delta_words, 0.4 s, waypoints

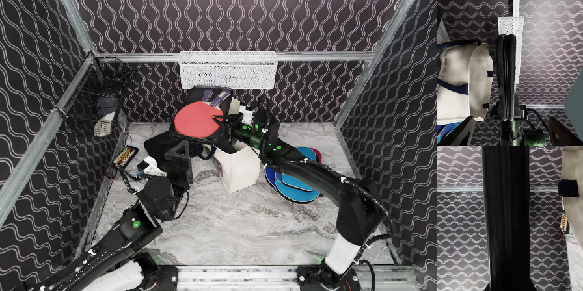R -13 536 550, -83 2 56, 1 100 -2, 15. L -98 526 400, 21 1 98, 1 -100 1, 83. Camera 892, 0 77 63, 100 0 0

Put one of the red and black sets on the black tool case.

R left 1 down 3 away 1 tipaway 0 close 6 L right 20 up 8 away 69 tipaway 1 cw 1 close 2
